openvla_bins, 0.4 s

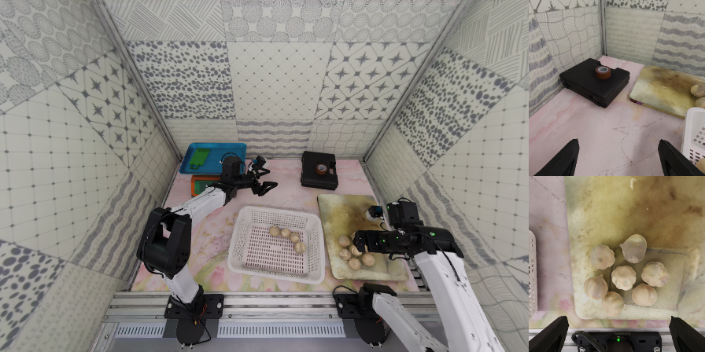R 371 239 631, -3 39 92, 100 5 1, 92. L 27 10 748, 89 -10 44, 38 70 -60, 75. Camera 799, 0 -63 -77

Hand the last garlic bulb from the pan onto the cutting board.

128 128 128 128 127 128 255 128 128 128 128 128 128 204
